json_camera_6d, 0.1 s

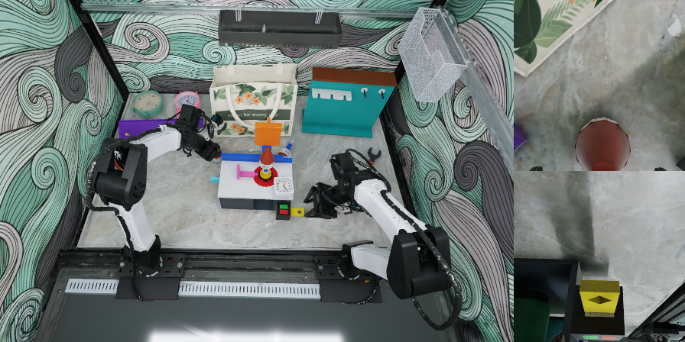R 165 119 904, -54 39 74, -2 88 -48, 46. L -167 -87 1041, 34 9 94, 75 58 -33, 67. Camera 931, 1 -51 -86
{"right": {"position": [0.165, 0.119, 0.904], "rotation": [0.841, 0.278, 0.463, -0.025, 0.876, -0.482], "gripper": 0.046}, "left": {"position": [-0.167, -0.087, 1.041], "rotation": [0.574, -0.809, -0.128, 0.746, 0.581, -0.326], "gripper": 0.067}}

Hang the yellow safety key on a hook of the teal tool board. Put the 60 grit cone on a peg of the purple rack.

{"right": {"position": [0.155, 0.132, 0.937], "rotation": [0.873, 0.268, 0.407, -0.040, 0.872, -0.488], "gripper": 0.046}, "left": {"position": [-0.169, -0.071, 1.065], "rotation": [0.597, -0.802, 0.025, 0.764, 0.560, -0.320], "gripper": 0.066}}
